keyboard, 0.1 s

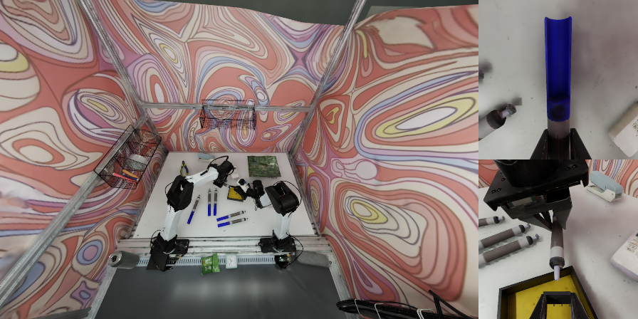R 2 858 471, -84 33 43, 46 3 89, 24. L -114 866 527, -11 95 31, 45 -23 87, 18. Camera 921, 2 75 66, 100 -3 0

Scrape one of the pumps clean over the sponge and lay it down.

R> a3 r1 w3 x24 L> d3 s2 x18
